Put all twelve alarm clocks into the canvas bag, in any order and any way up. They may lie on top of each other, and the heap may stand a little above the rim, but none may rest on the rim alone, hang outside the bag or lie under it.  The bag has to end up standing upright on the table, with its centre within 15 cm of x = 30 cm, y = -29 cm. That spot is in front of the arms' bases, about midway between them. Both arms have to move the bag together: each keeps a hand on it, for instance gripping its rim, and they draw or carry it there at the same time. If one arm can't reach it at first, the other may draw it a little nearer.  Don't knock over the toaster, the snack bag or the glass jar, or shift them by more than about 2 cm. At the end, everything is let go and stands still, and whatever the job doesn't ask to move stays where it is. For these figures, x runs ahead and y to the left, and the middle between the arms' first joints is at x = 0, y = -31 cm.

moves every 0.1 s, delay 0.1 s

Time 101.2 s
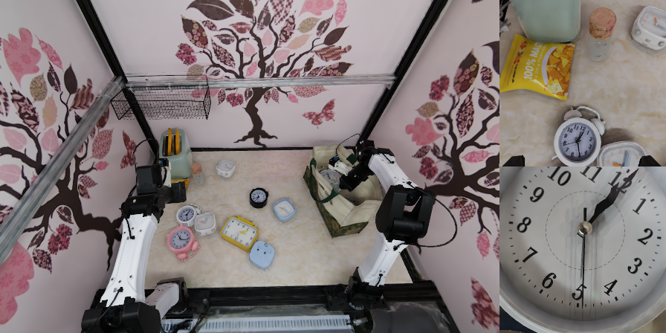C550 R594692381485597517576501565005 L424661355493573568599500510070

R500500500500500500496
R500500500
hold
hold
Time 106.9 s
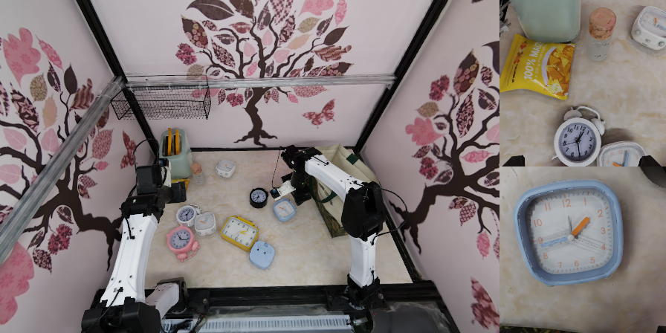C550 R541695370499600502460497592088 L424661355493573568599500510070

R501504497
R501500498
R501498499
R501498499
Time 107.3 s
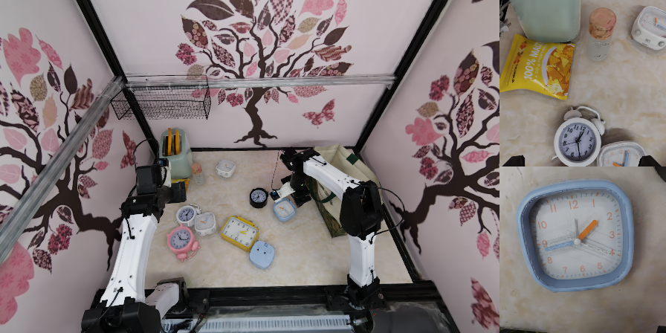C550 R541697369500600500459500591088 L424661355493573568599500510070

R501498499
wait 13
R506505505500496500500
R511511509500492500500
R513525511500490500500
R513534514501490501500
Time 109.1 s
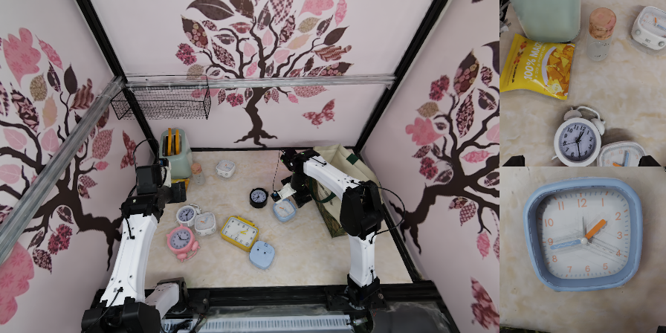C550 R542698369501600499455501589088 L424661355493573568599500510070

R509533513501492501500
R502532513502495501500
R498531511502497501500
R498532509
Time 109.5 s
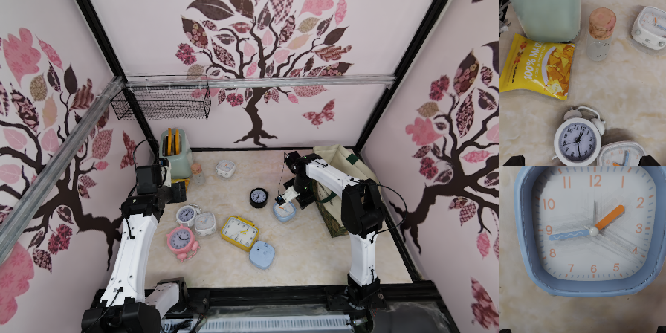C550 R546704370501600499449501586088 L424661355493573568599500510070

R499527508
R499524508
R499522507
R499522506
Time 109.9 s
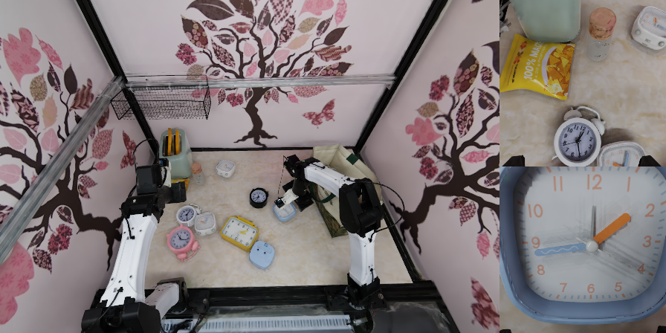C550 R545710371500600500448500585088 L424661355493573568599500510070

R500523505
R500523505
R500522504
R500521504
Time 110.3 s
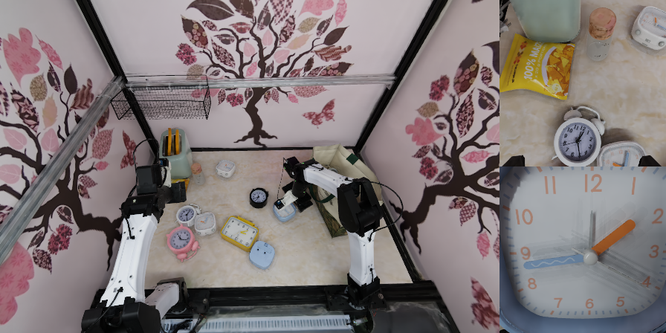C550 R545713371500600501448499585088 L424661355493573568599500510070

R500518504
R500516504
R500514504
R501513503
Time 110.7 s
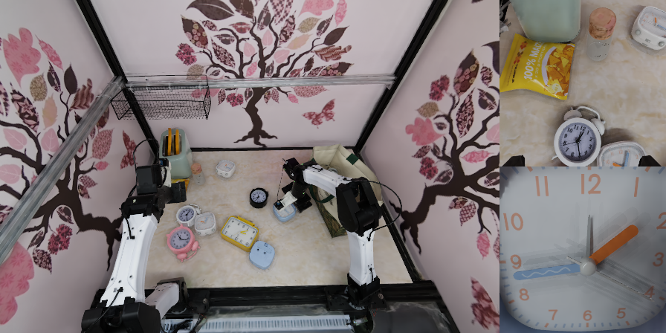C550 R545715371500600501448499585088 L424661355493573568599500510070

R501513502
R501511502
R501506502
R501502502
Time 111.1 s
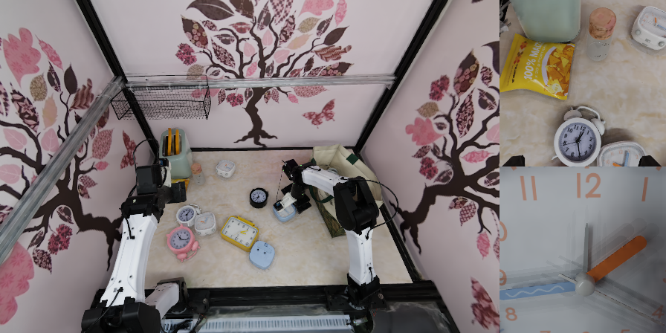C550 R545718372500600500448500585088 L424661355493573568599500510070

hold
hold
hold
hold
R500499499500500500460
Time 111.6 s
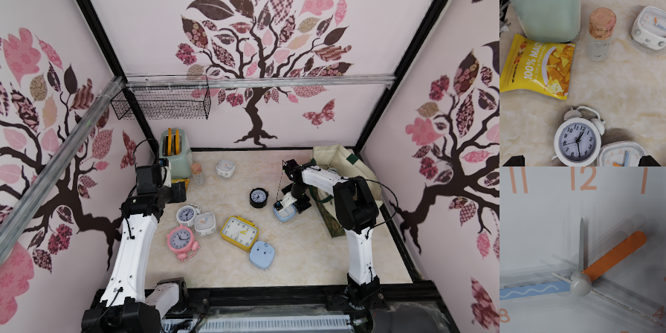C550 R545718372500600500448500586088 L424661355493573568599500510070

R500499499500500500460
R500499499499500500472
R500499499499500500476
R500499499500500500476
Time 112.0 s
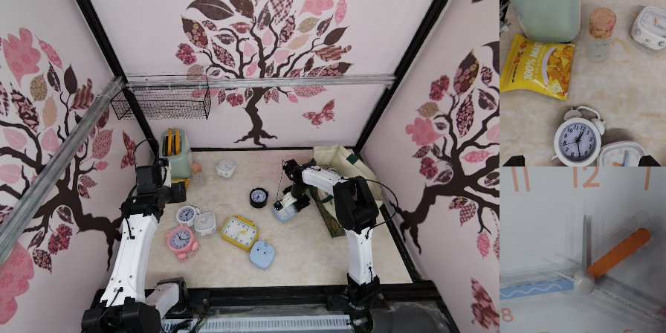C550 R545718372500600500448500586068 L424661355493573568599500510070

R500499499500500500476
R499499499
R500499499
hold
R500499499
R497489498499499500490
R494478497
R491461496
R488447497
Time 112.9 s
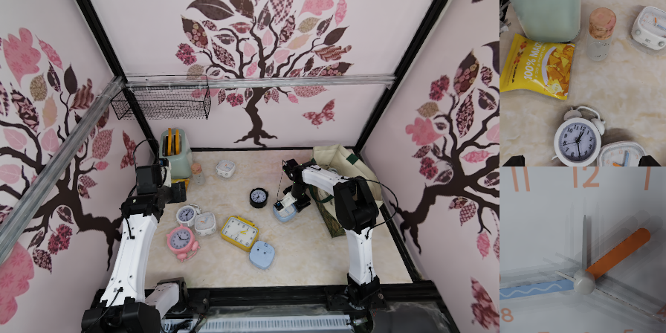C550 R546716371501600498448502585068 L424661355493573568599500510070

R488431494502503501490
R490419490504507503490
R496414488506514505490
R502416487507520506490
